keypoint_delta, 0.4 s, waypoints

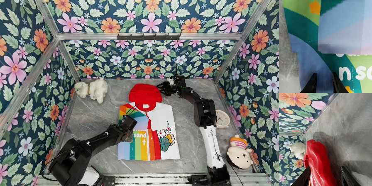R 153 867 712, -79 45 42, 46 88 -8, 54. L -86 870 341, 1 94 35, 100 1 -8, 27. Camera 902, 0 79 61, 100 0 0

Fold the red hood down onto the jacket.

R497495499495492498498501499 L500499501475499504528500500
